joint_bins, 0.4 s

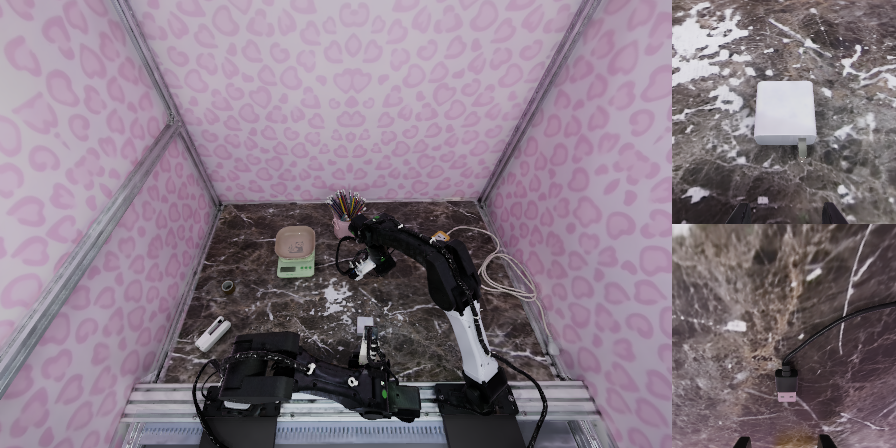R joints 34 131 108 -70 16 -79, 379 -103 54, 10 -25 -96, 92 39 -1, 33. L joints -94 109 64 -44 -51 -88, 108 -26 72, 77 -6 -64, -7 -100 0, 36. Camera -119 50 885, 64 1 -77, -1 -100 -1

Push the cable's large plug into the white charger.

128 131 123 135 129 128 94 132 134 122 145 119 135 212
